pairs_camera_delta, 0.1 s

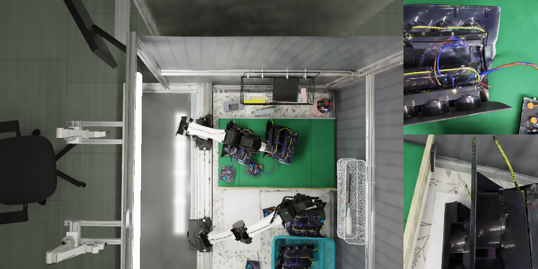R 579 374 1754, 72 9 69, 10 97 -23, 3. L 311 67 1709, 68 20 70, -26 97 -2, 24. Camera 1993, -2 -3 -100

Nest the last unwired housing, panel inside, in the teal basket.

R: position x=+2 y=+0 z=-2 rotation rx=-0.1 ry=+0.7 rz=+0.2 grip=-3 | L: position x=+0 y=+0 z=+0 rotation rx=+0.0 ry=+0.0 rz=+0.0 grip=-1
